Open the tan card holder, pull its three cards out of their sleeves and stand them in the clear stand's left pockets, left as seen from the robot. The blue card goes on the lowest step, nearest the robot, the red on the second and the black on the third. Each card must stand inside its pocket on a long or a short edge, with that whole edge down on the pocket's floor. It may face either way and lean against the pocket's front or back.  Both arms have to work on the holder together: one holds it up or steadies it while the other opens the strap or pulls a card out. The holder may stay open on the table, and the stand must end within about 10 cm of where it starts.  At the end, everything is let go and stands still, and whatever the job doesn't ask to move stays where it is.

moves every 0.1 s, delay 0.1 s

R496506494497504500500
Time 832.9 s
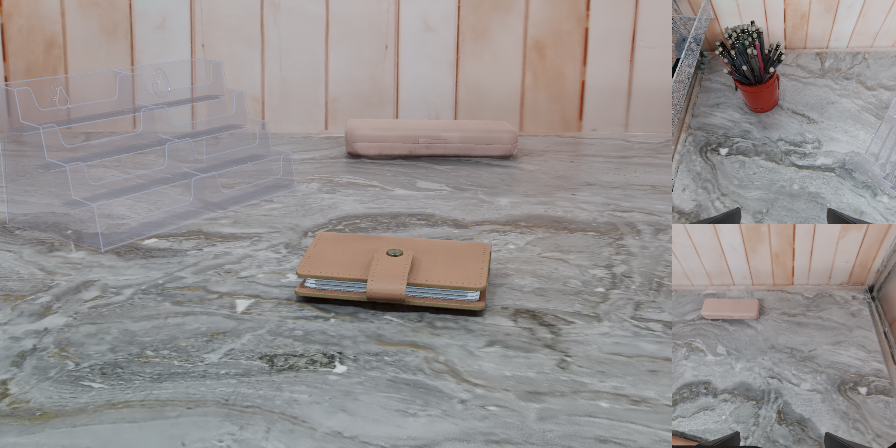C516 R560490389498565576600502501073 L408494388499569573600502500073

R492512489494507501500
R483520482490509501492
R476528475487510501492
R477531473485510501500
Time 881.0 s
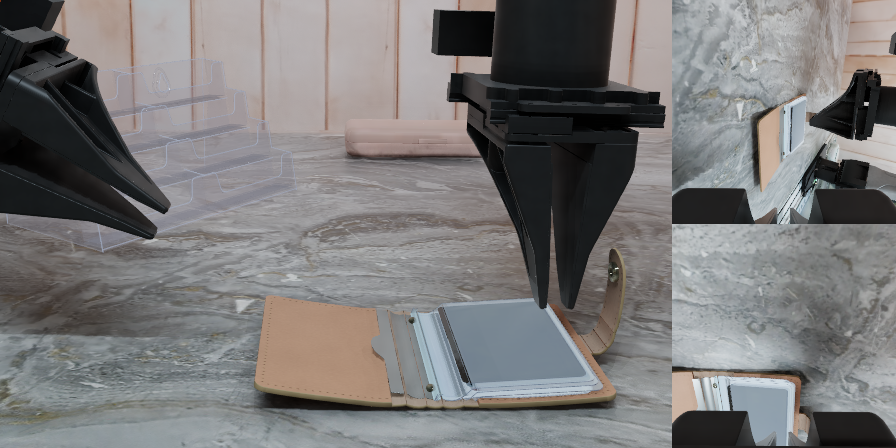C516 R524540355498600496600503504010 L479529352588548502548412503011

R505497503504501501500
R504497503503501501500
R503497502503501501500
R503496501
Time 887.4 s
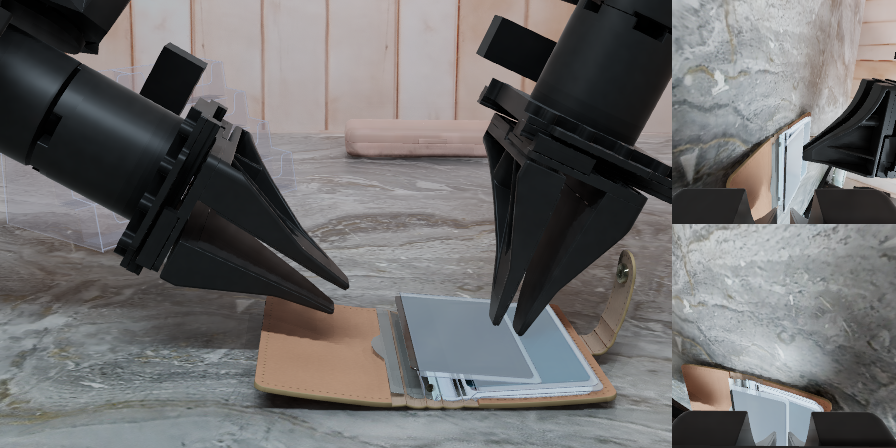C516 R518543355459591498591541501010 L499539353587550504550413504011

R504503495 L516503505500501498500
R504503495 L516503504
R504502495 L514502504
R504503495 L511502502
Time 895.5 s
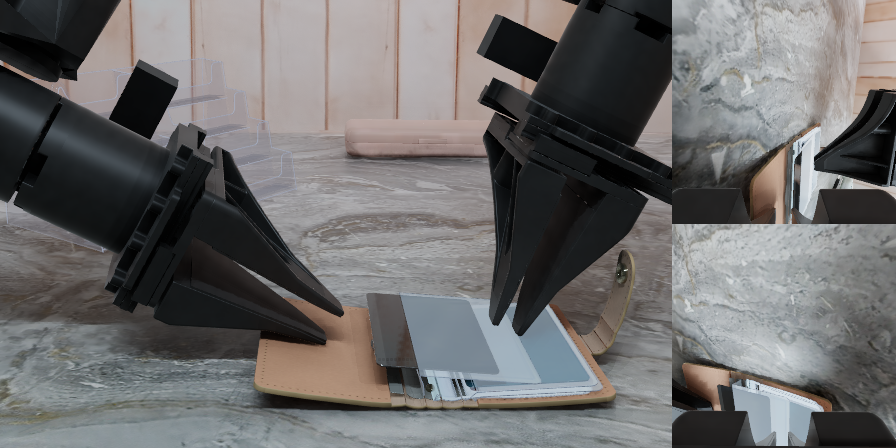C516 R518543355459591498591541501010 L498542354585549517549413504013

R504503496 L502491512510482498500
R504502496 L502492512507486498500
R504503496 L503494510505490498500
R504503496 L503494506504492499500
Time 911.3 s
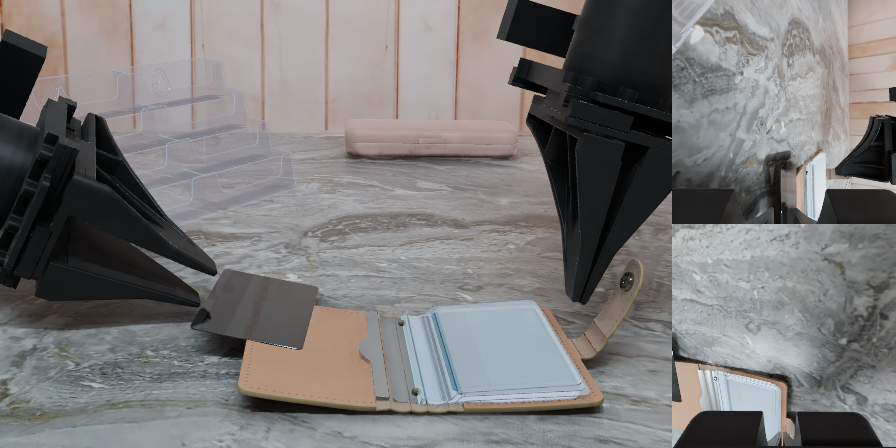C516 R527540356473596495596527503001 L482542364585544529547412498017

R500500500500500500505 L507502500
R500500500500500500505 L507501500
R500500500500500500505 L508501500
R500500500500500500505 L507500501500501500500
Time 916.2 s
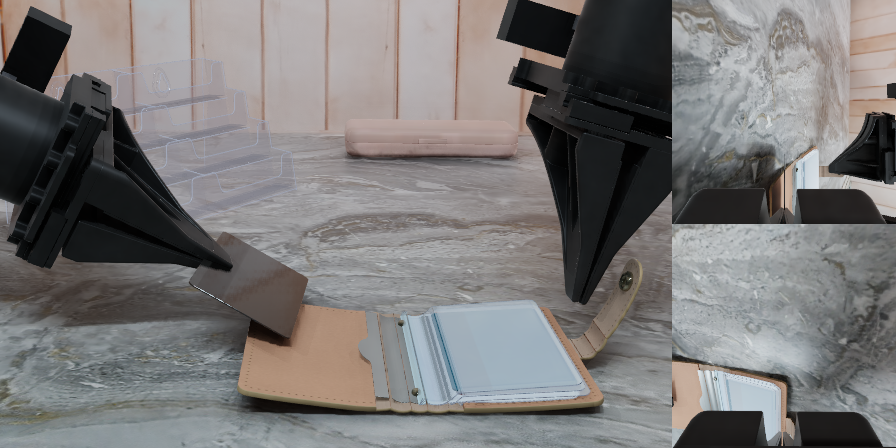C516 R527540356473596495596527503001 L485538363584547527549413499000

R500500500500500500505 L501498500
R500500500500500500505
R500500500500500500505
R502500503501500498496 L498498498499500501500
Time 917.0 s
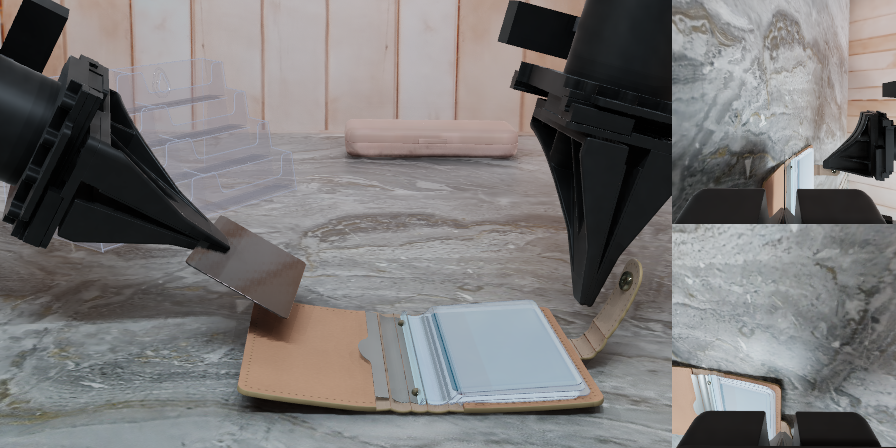C516 R528540357477597496597524503000 L484535363583548527550413500000

R501503517503500496500 L483489507503509518500
R500504511 L480496508503511524500
R499504507501500499500 L476503508503512528500
R498502506 L474506510503512530500
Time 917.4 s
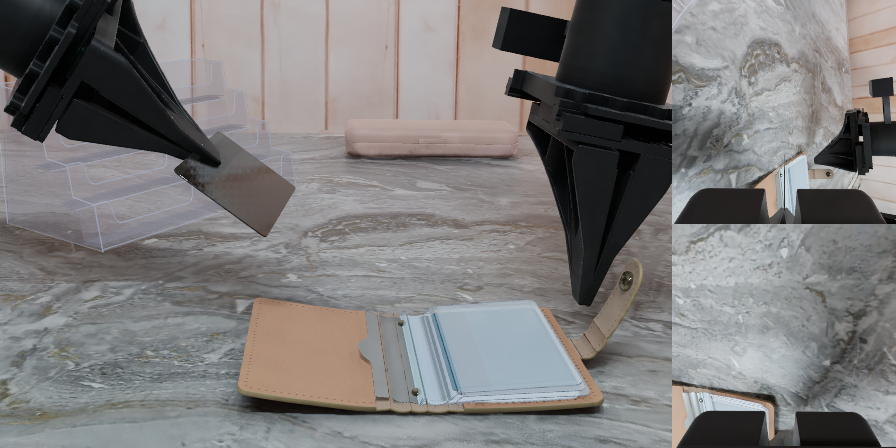C516 R529542360480598497598520503000 L482525370579556526560421489000

R498501505 L473509510503511531500
R498501504 L473513511502511532500
R499501504 L472515511502511533500
R499500504 L473513512502511533500
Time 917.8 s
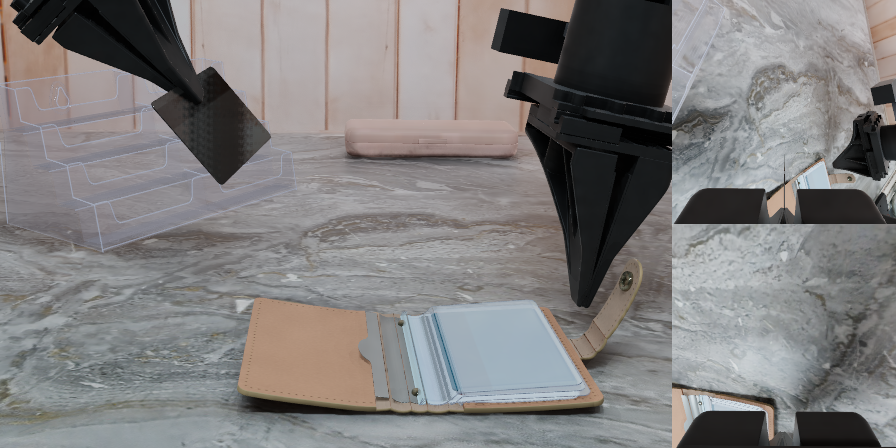C516 R529542361480598498598520503000 L479519378566570526575438475000

R499500504 L473510513503511533500
R498499504 L474509513503512532500
R499498503 L474508513503512532500
R499499502 L474507514503512533500
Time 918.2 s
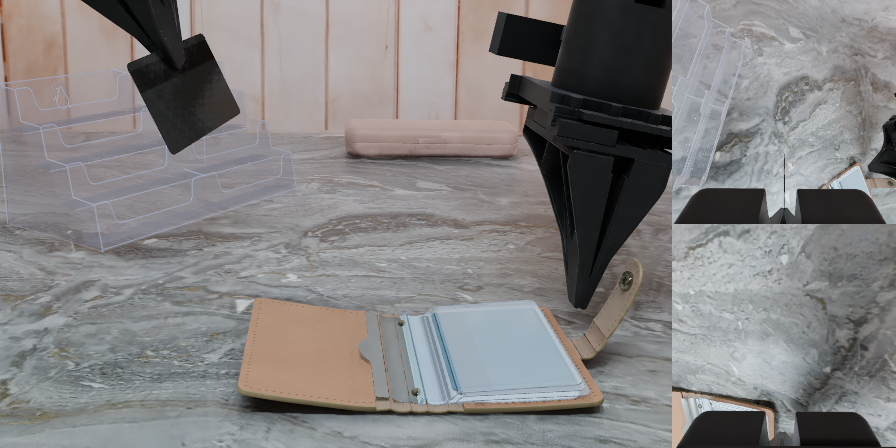C516 R528542361480598498598520503000 L475515386549583528585462464000

L474506515503512533500
L475505515503512533500
L474505515503512532500
L475504516503512532500
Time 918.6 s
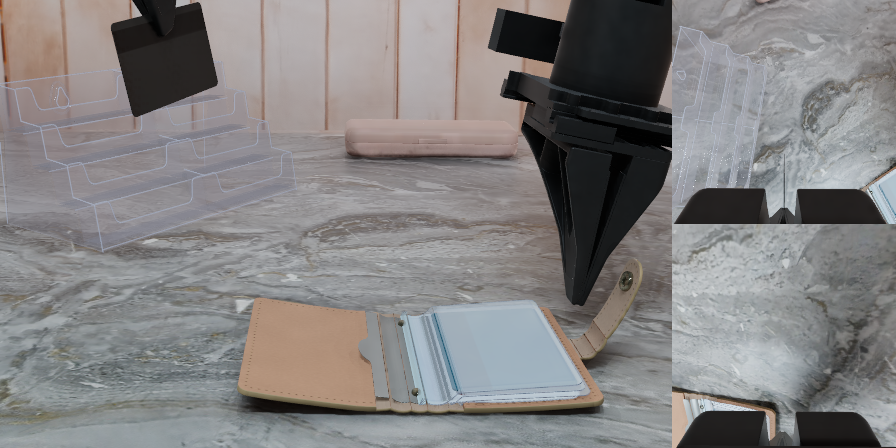C516 R528542362480598498598520503000 L472511394530590532587487452000

L477503518504512531500
L479505521504511526500
L480507522503510522500
L477513522501507516500
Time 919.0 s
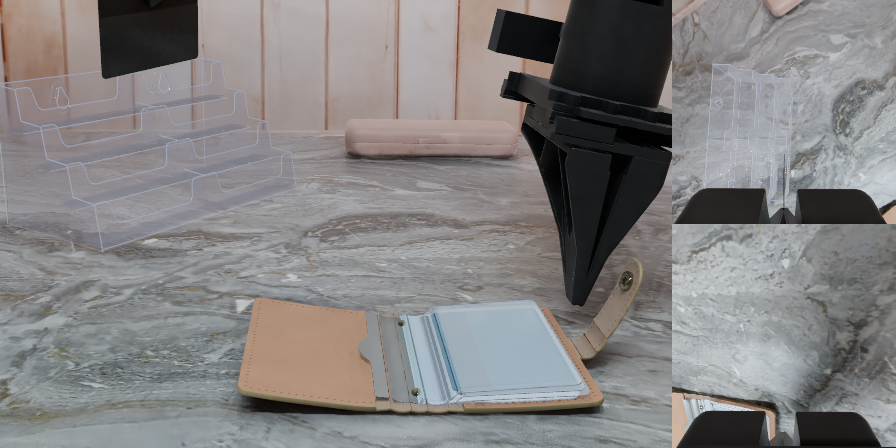C516 R528542362480598498598520503000 L469508401514591538582511444000

L475517523500505511500
L472521520498503508500
L472522520497501506500
L479522514497501505500
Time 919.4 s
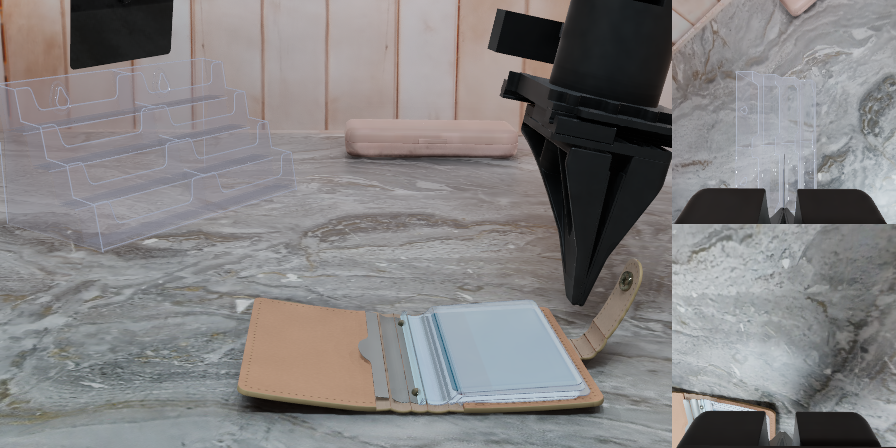C516 R528542362480598498598520503000 L462508407508591540579519442000

L487523509497501504500
L495520505497502503500
L498519503497502503500
L499516503497502502500
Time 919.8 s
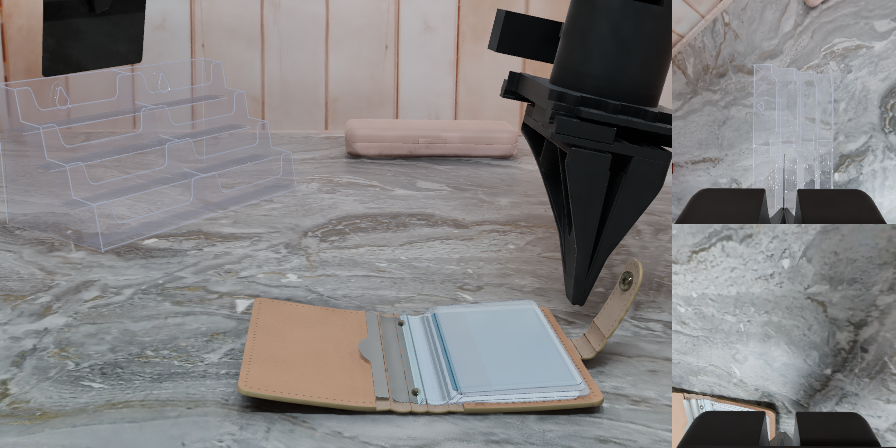C516 R528542362480598498598520503000 L458510410506592540579520442000

L499516503497502502500
L499516502497502502500
L499516502497502502500
L499516502497501502500
L499513501497501502500
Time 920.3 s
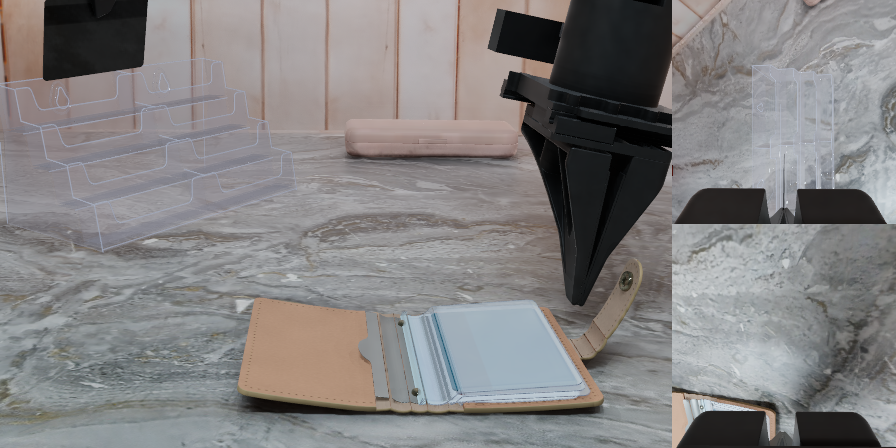C516 R528542362480598498598520503000 L458511410506592539578520441000

L499508500
L499502499
L500498499
L500497499
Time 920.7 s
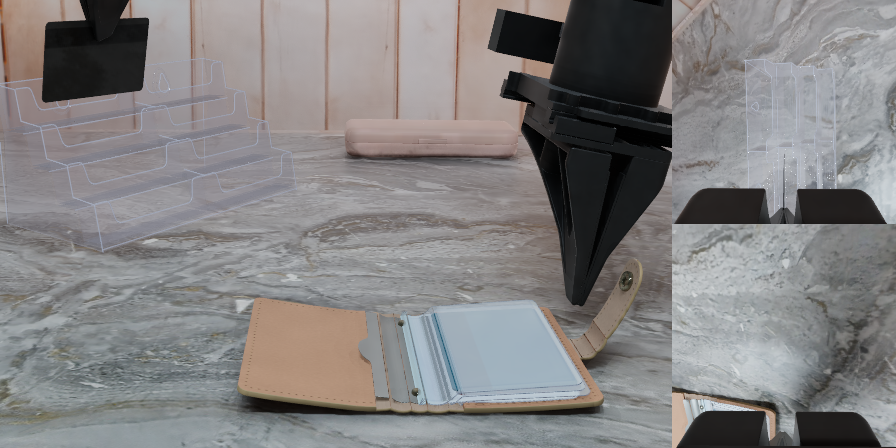C516 R528542362480598498598520503000 L458514411504593537578520440000

L500497500
L500497499
L500497500
L500497500
L500497500
L500497500
L500497500
L500497500
L500497500
L500497500
L500497500
L500498500
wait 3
L501499500500500497500
L502500500500500495500
L501503500498500493500
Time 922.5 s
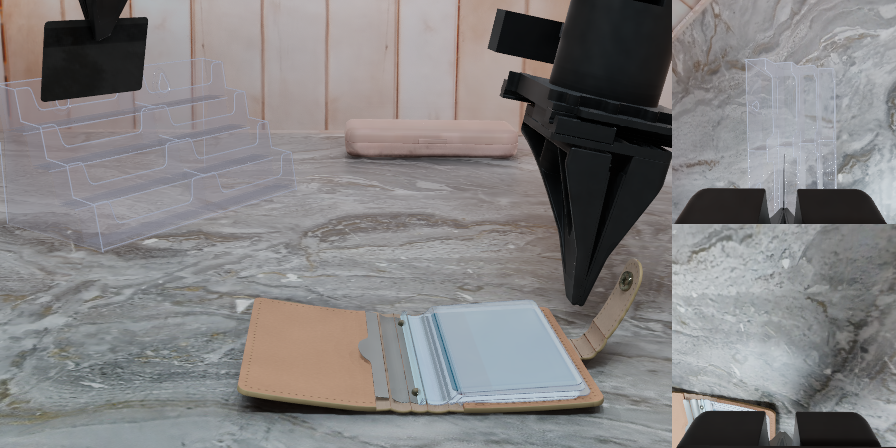C516 R528542362480598498598520503000 L458514411505593536578519440000

L501505499497501491500
L501507499495501488500
L501510498493501486500
L502511500492501485500
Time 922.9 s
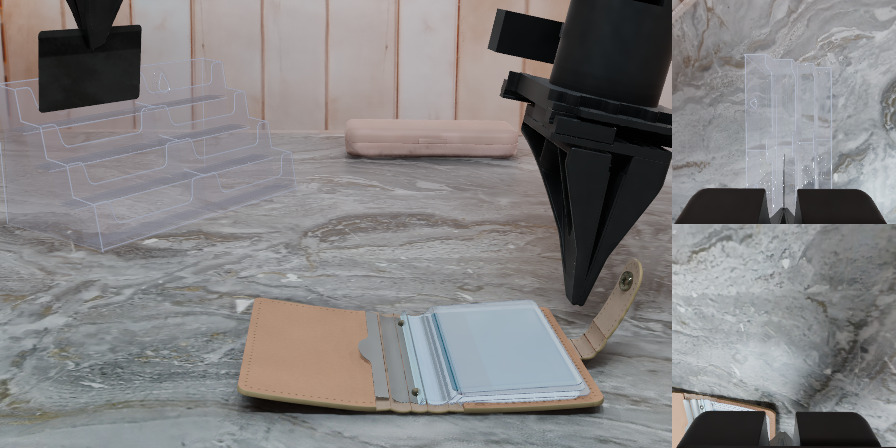C516 R528542362480598498598520503000 L456516411512594532580510441000

L503513501492502485500
L504516501493502487500
L505519501494503490500
L506522501494502492500
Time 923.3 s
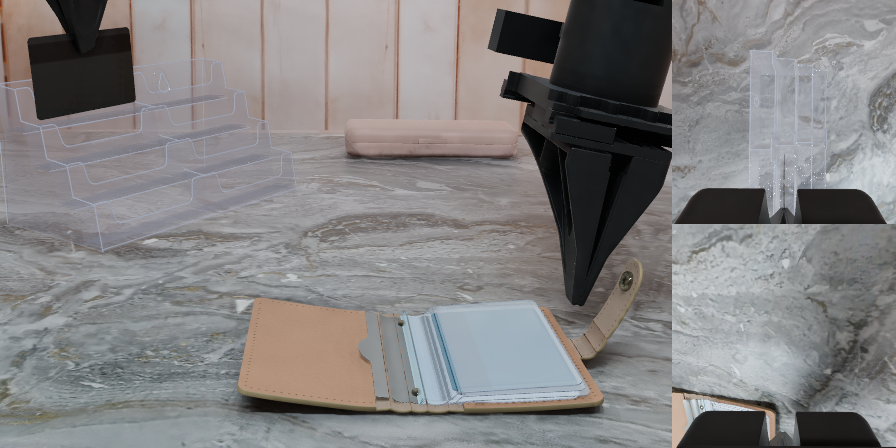C516 R528542362480598498598520503000 L455517411524593527581496442000

L506520500495502495500
L505522501495502497500
L502525500495501498500
L501526500495501499500
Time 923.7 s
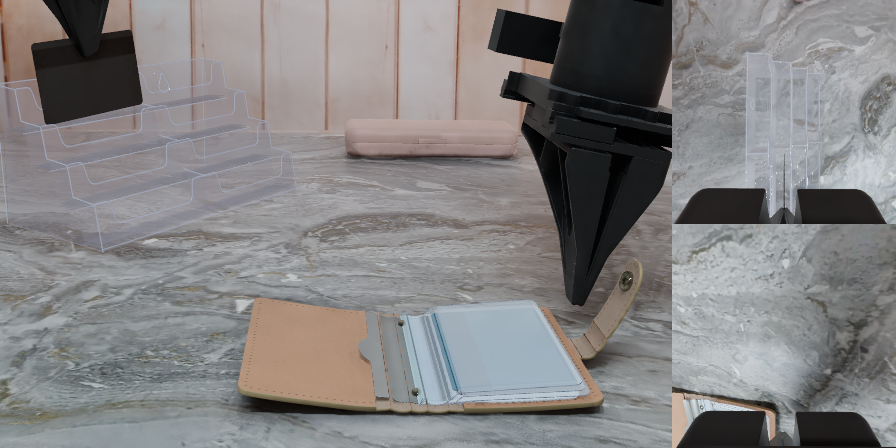C516 R528542362480598498598520503000 L455518412530592525580490441000

L500525500495501500500
L500523500496501501500
L501521500496501501500
L501520499497501501500
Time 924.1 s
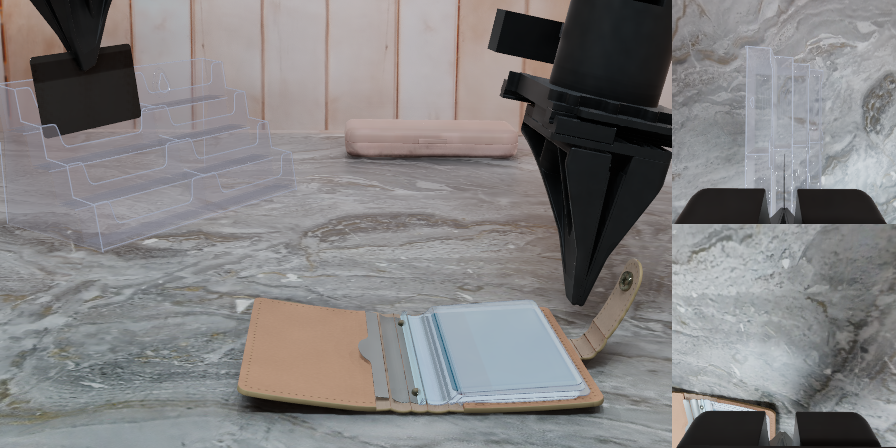C516 R528542362480598498598520503000 L455520412530592523580488442000

L501519499497501501500
L501519499497501501500
L501516500497501500500
L502516500
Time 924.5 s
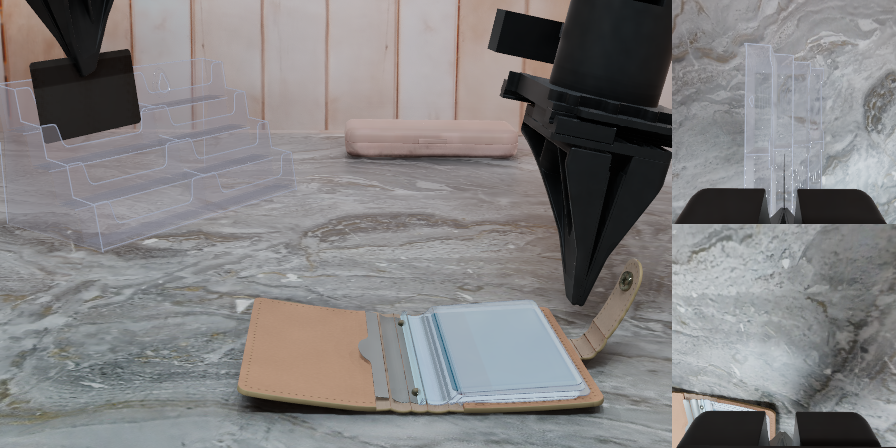C516 R528542362480598498598520503000 L455521411530593523580488442000

L501515500
L501512499
L501506500
hold
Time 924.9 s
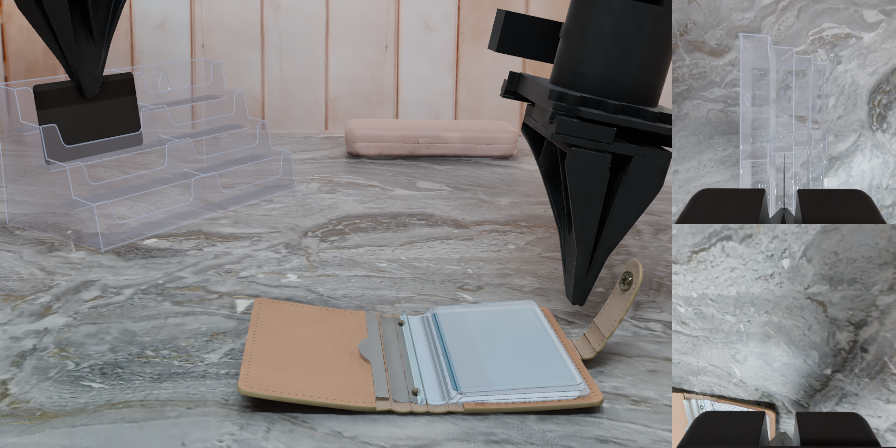C516 R528542362480598498598520503000 L455524411530593520580487441000

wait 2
L500500500500500500514
L500500500500500500513
L500500500500500500513
hold
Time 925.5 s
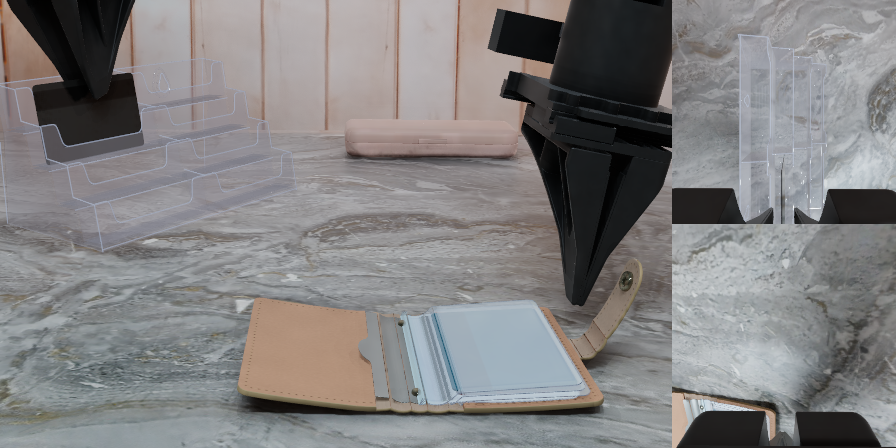C516 R528542362480598498598520503000 L455525411530593520580487441015

hold
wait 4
L498494498499500501500
L496489496
L495485498499499502500
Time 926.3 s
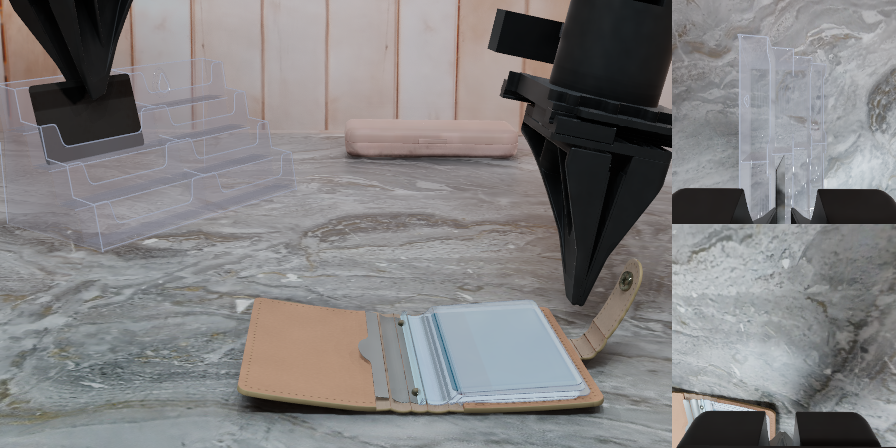C516 R528542362480598498598520503000 L455524411530593520580487441012

L495483500501499503500
L496479502505497507500
L497479501508496512500
L507478494511495516500
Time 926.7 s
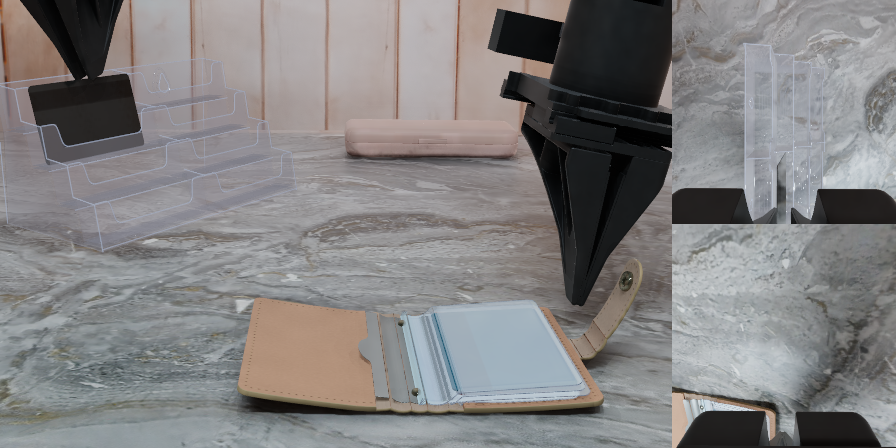C516 R528542362480598498598520503000 L454521412528594522580489442012

L519473488514496517500
L534474476512495510500
L541476468509494503500
L538483462502489492496
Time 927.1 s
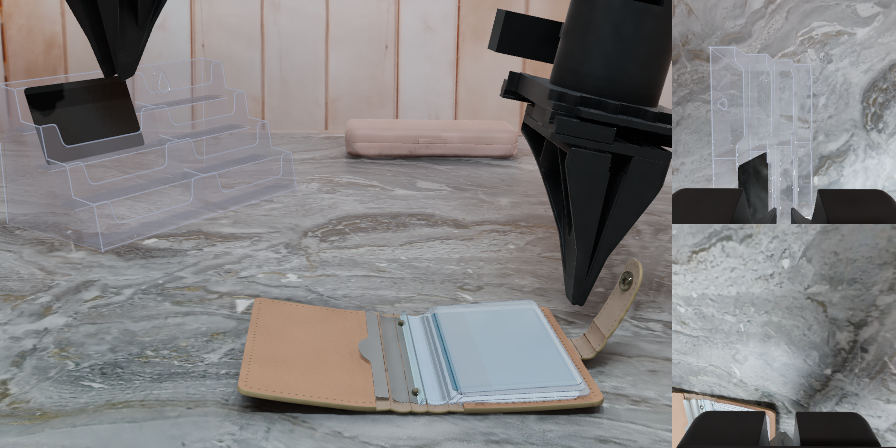C516 R528542362480598498598520503000 L463520406516595527580504440012

L535490460496485484500
L527496456490481478500
L525497454487479473507
L527497452485479470500
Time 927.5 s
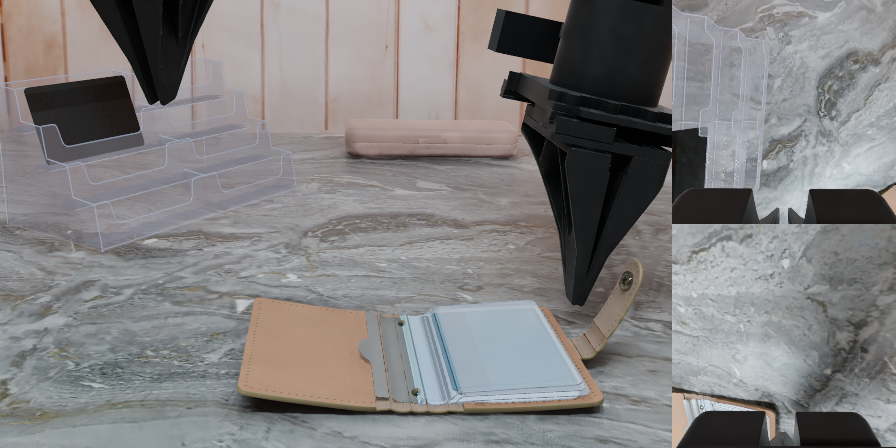C516 R528542362480598498598520503000 L471523391521596521586492450007

L529495453485479468500
L530493456486479467500
L530493458486479467500
L529493460486480468500
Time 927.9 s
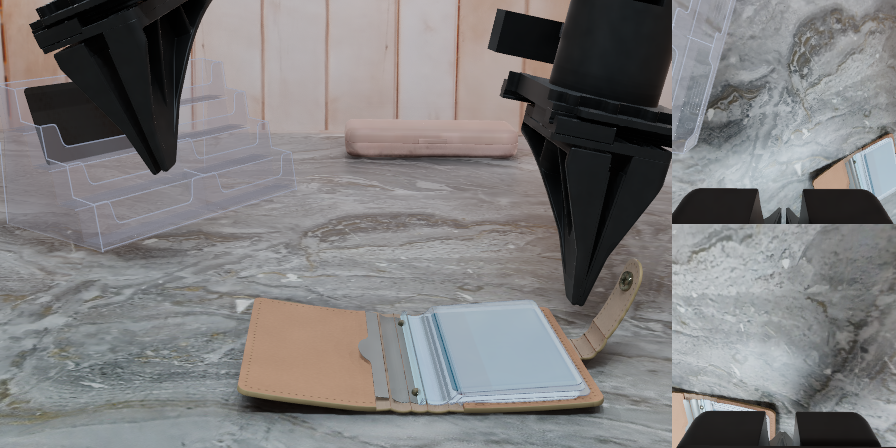C516 R528542362480598498598520503000 L475529372540591507589463473004

L528494462487480469500
L525499470490484474496
L522503478494488478500
L522508494499492483500
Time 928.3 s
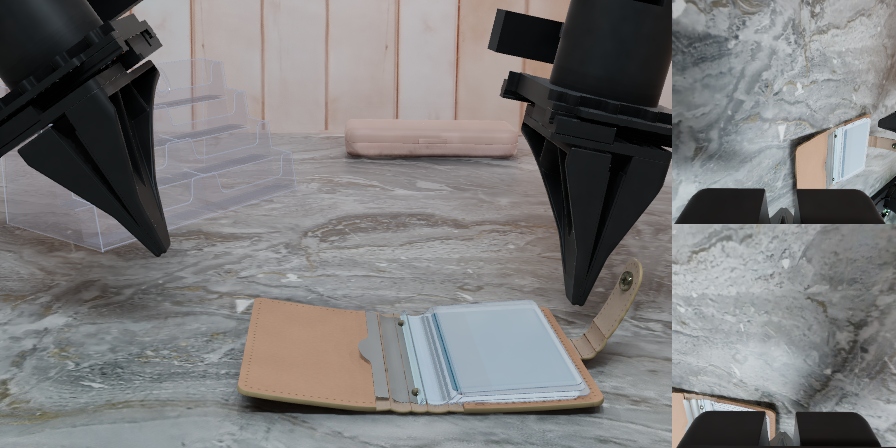C516 R528542362480598498598520503000 L478536357558582501582442498000

L520512503502496488500
L520511509503498491500
L519514509502498494500
L516510503500499497500
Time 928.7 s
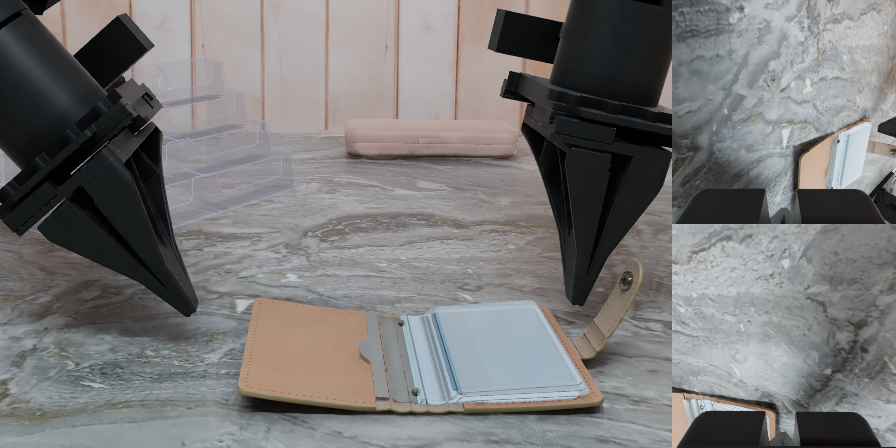C516 R528542362480598498598520503000 L482542356565576502576435503000

L516505500
L514499500
L512496501
L509496502
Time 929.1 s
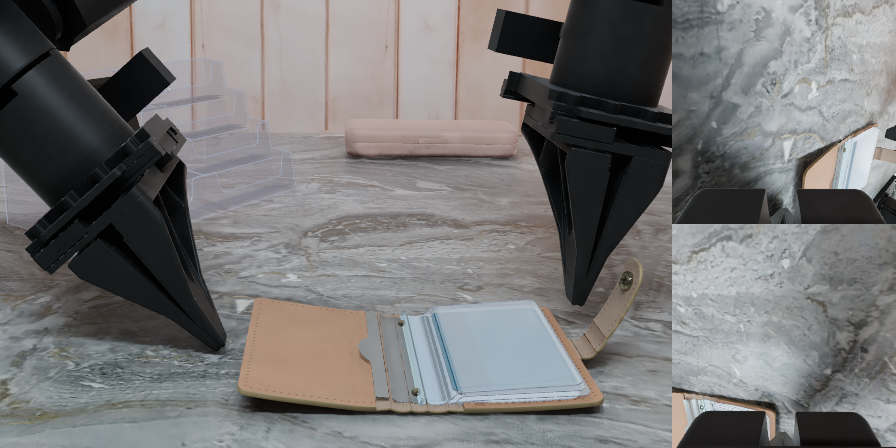C516 R528542362480598498598520503000 L485546355566575501575434504000

L507496502
L505496503
L504496503
L504496503
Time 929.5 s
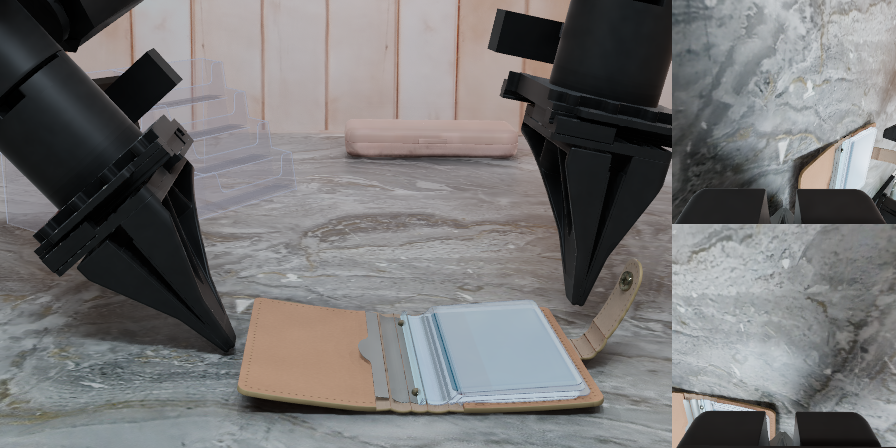C516 R528542362480598498598520503000 L486546355566575501575434504000

L504496502
L504496502
L503497503
L502497504
L501497504
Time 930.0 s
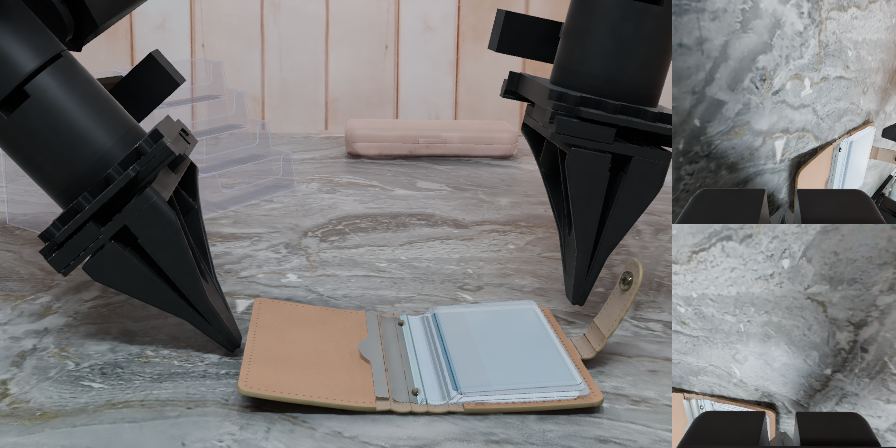C516 R528542362480598498598520503000 L486545355566575501575434505000

L501497504
L501498502
L500498501
hold
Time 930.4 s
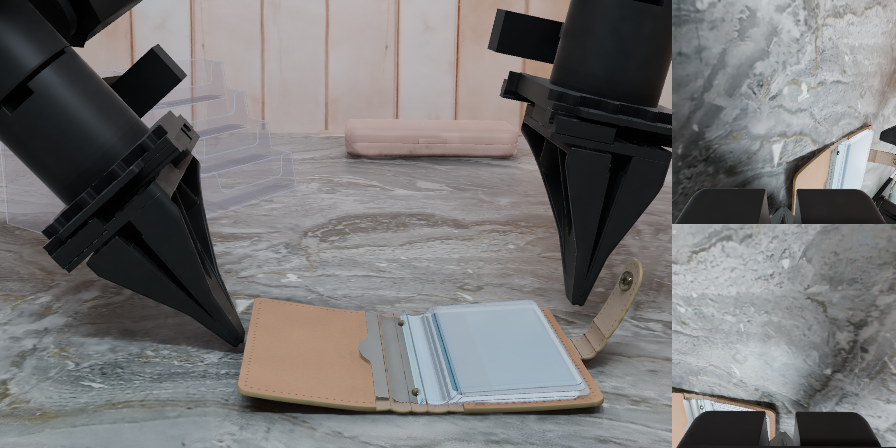C516 R528542362480598498598520503000 L487545355566575502575434504000

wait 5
R500503500
R499506500501501500500
R499506500
R499507498
R500506496499501500500
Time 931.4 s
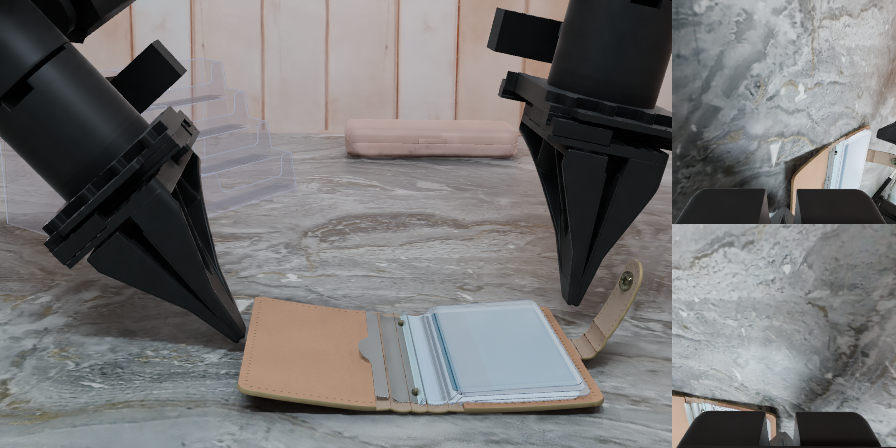C516 R528543363480598499598520503000 L487545356566575503575434504000

R499505494
R498504495
R496504495
R494504495
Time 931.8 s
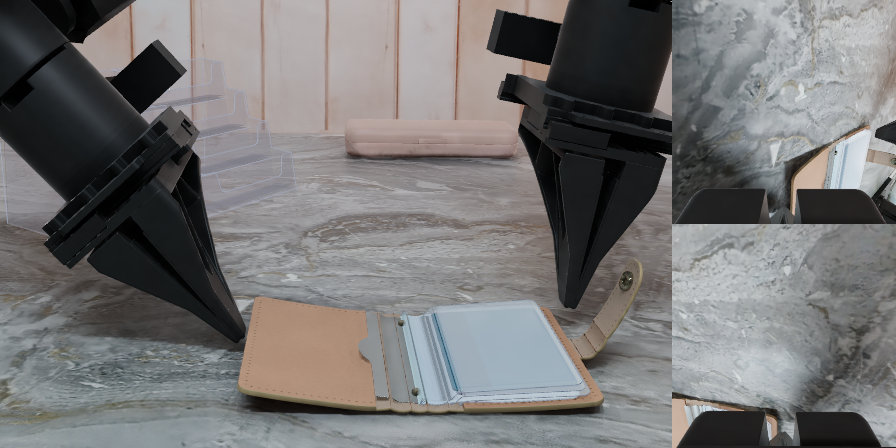C516 R527543363480598500598520503000 L487545356566575503575434504000

R493503495
R492503496499500503500
R491502498499499506500
R491501499499500509500
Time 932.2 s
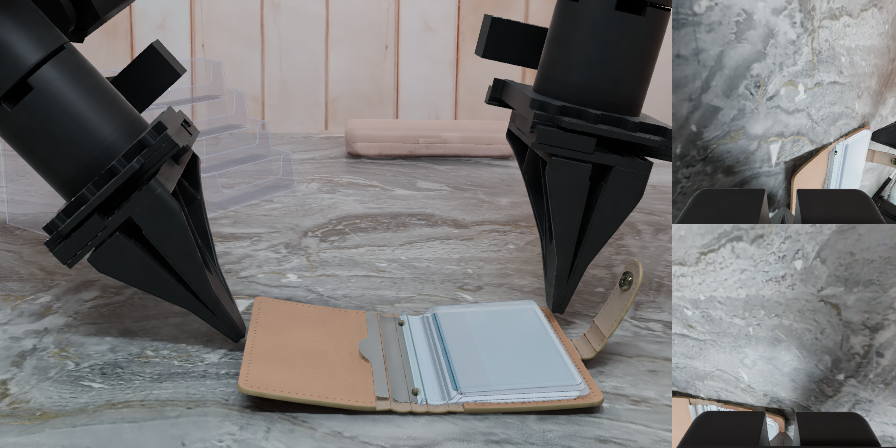C516 R526543362479598499598521503000 L487545356566575503575434504000

R491501498499500511500
R491502496498500511500
R491502496498500512500
R492501497499500510500
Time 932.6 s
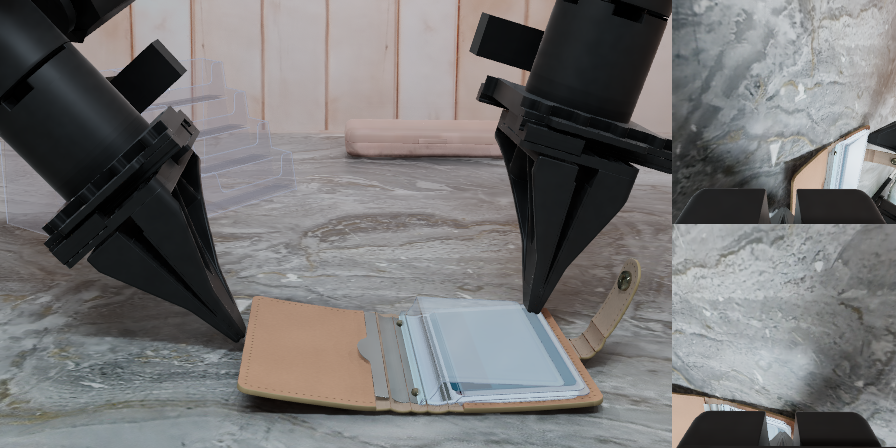C516 R523543362471596499596529503000 L487545356566575503575434504000

R492502496499500509500
R493502496499499506500
R495503495499499503500
R496503495
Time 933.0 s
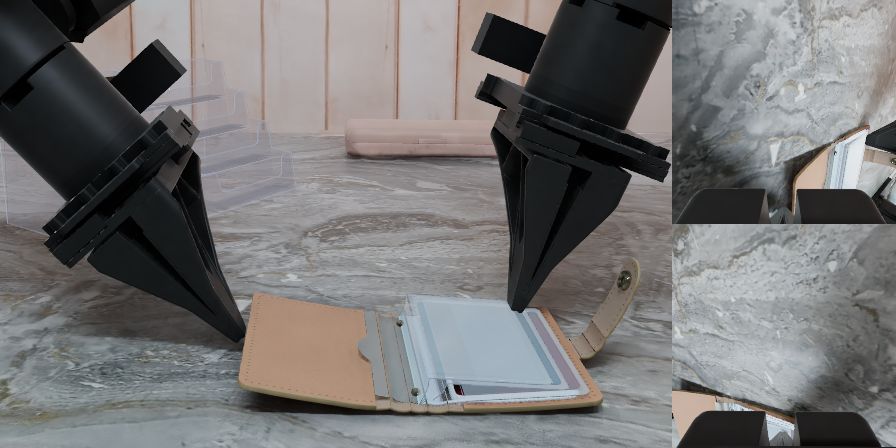C516 R521543362465594498594535502000 L487545356566575503575434504000

R499503495
R499503496
R499503496
R500503496
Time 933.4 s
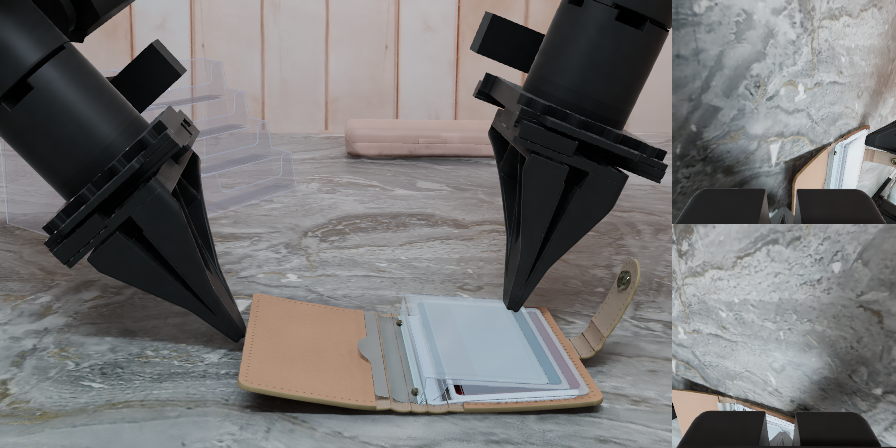C516 R520543362464593498593536502000 L487545356566575503575434504000

R501503496
R501503496
R501503496
R501503496
R501503496
R501503496
R506500494498500497500
R511497492498500495500
R520497494498500486500
R529497495499501478500
R530498497500501475500
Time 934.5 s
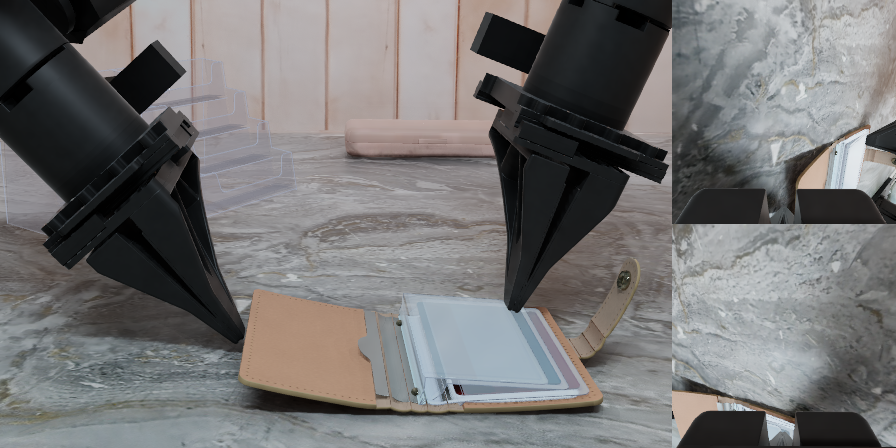C516 R521543362467594498594533502000 L487545356566575503575434504000

R524497501502500477500
R512499505502500486500
R504502506502500493500
R503502504501501496500
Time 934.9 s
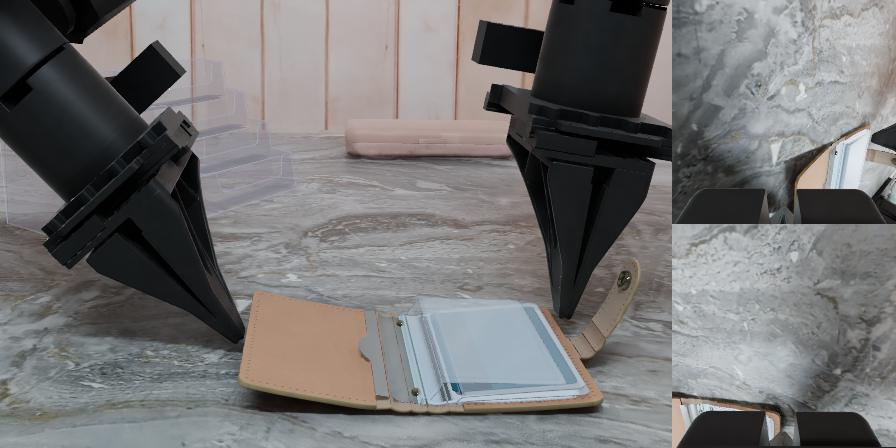C516 R527544361484599498599516503000 L487545356566575503575434504000

R502500503500501497500
R501499503
R501498503
R501498503
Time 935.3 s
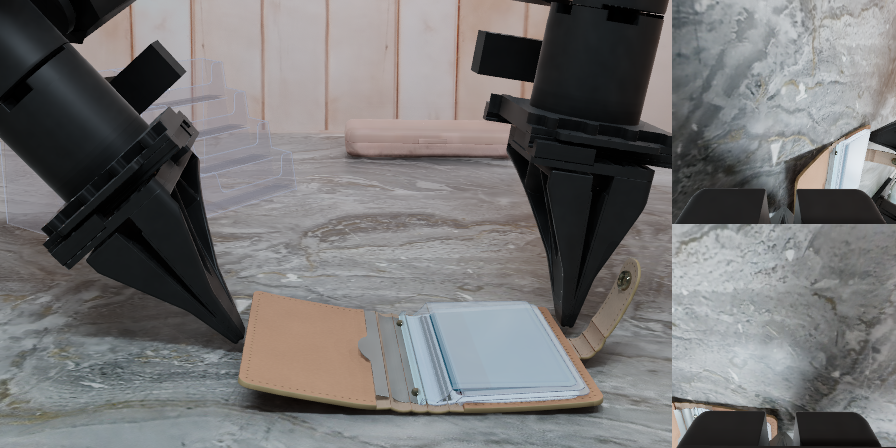C516 R527545361485599497599515503000 L487545356566575503575434504000

R501497503
R500497503
R500497502
R500498501
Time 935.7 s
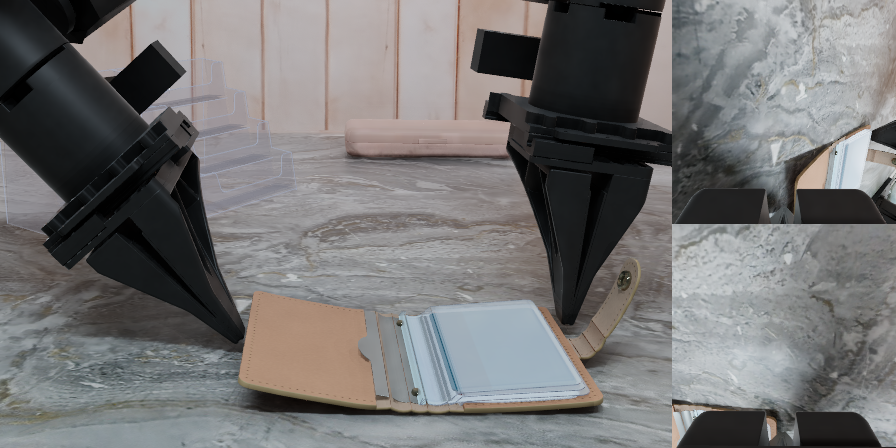C516 R527544361486599498599514502000 L487545356566575503575434504000

hold
hold
hold
hold
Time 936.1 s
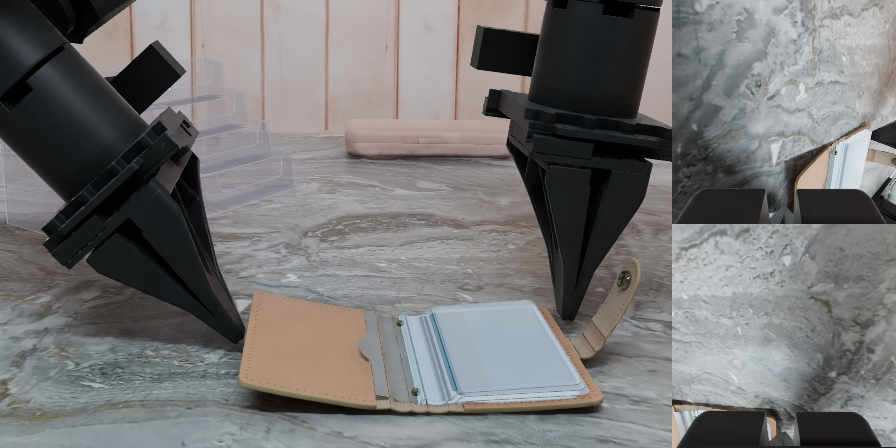C516 R527544361487599498599513502000 L487545356566575503575434504000

hold
R498500501
R496500500
R494500500
R494500500
R494500500
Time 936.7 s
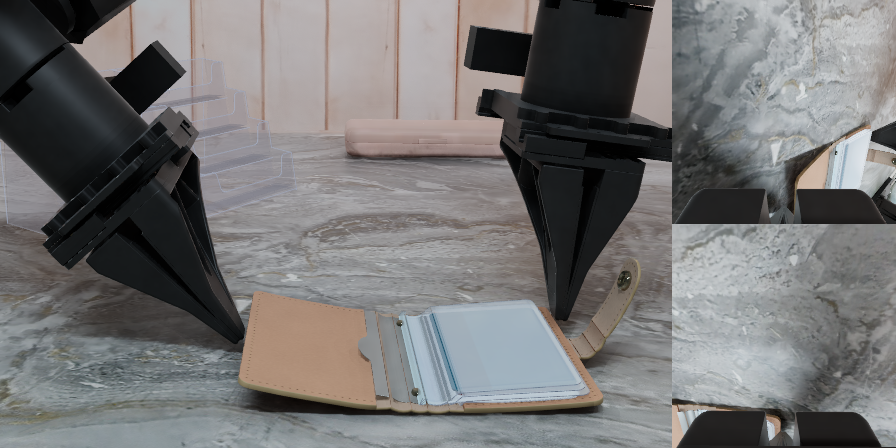C516 R526544361487599498599513503000 L487545356566575503575434504000

R495500500
R495500500
R495501500
R495501500
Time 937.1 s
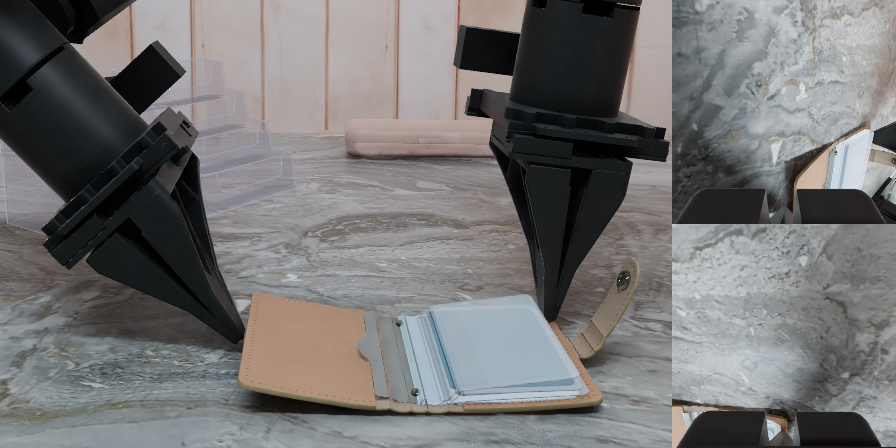C516 R525544361488599498599512503000 L487545356566575503575434504000

R495501500
R494501500
R494501500
R496501500
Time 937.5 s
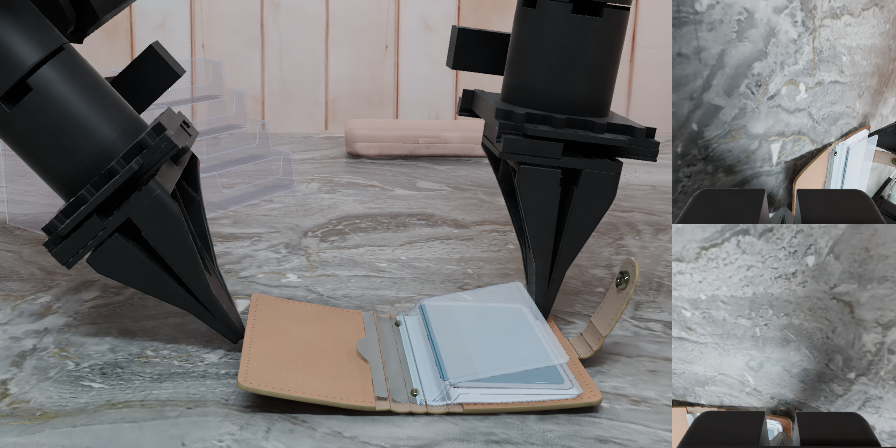C516 R524544361488599498599512503000 L487545356566575503575434504000

R497501500
hold
hold
hold
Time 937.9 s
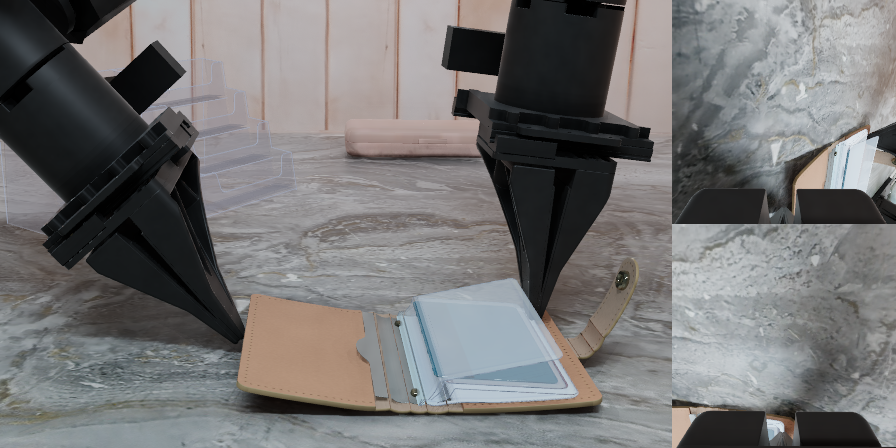C516 R523544361488599498599512502000 L487545356566575503575434504000

hold
hold
hold
hold
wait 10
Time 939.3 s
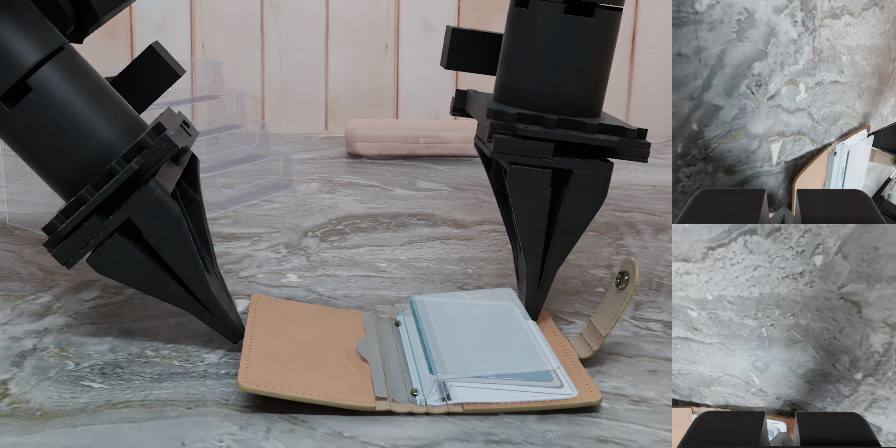C516 R522544361487599498599513502000 L487545356566575503575434504000

hold
R499496500500498505500
R497491501500497510500
R494491502500497517500
R493490502501497521500
R492489501501498523500
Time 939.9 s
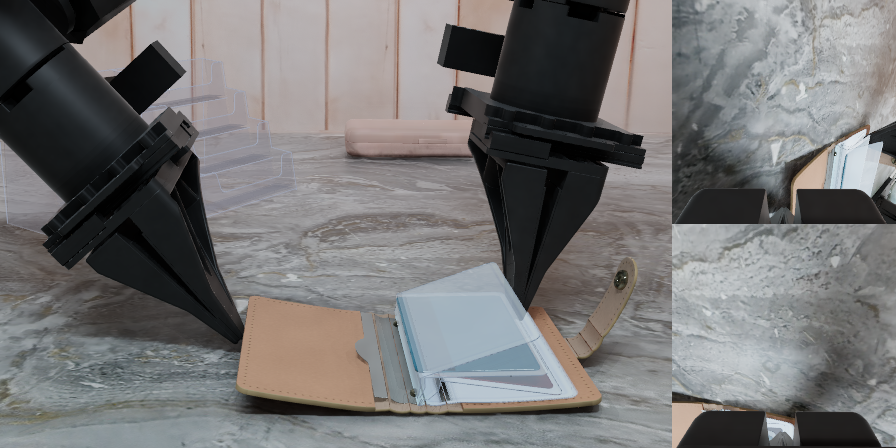C516 R521544361478598496598522503000 L487545356566575503575434504000

R490489501502498524500
R488488500501499523500
R487487500501499520500
R487485499501500516500
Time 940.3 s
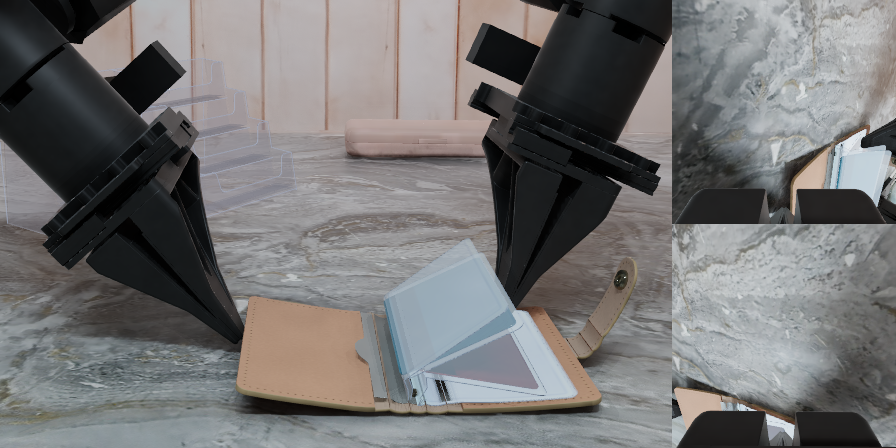C516 R518544361459591496591541501000 L487545356566575503575434504000

R487484499501500512500
R486483499501501507500
R485481499501502504500
R482481499
